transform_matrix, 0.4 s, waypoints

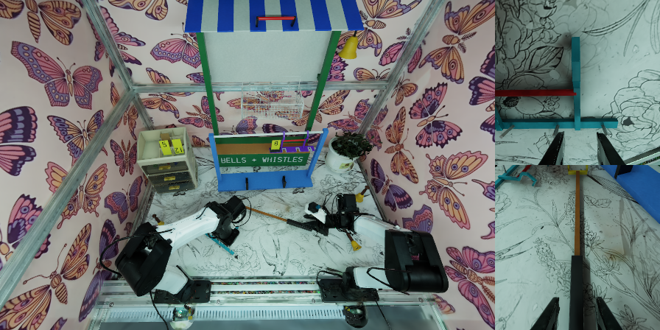R 251 -186 69, 28 76 -59, 94 -34 1, 30. L 182 151 58, 4 -3 -100, -58 -82 0, 26. Camera -115 62 903, 63 0 -78, -1 -100 -1
right matrix: 0.196 0.940 0.280 0.251 0.558 -0.342 0.756 -0.186 0.806 0.008 -0.591 0.069; gripper: 0.030
left matrix: 0.814 -0.579 0.040 0.182 -0.578 -0.815 -0.026 0.151 0.047 -0.002 -0.999 0.058; gripper: 0.026

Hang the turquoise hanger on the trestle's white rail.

right matrix: 0.196 0.940 0.281 0.251 0.558 -0.342 0.756 -0.186 0.807 0.008 -0.591 0.069
left matrix: 0.819 -0.570 0.066 0.190 -0.568 -0.822 -0.048 0.148 0.082 0.001 -0.997 0.034
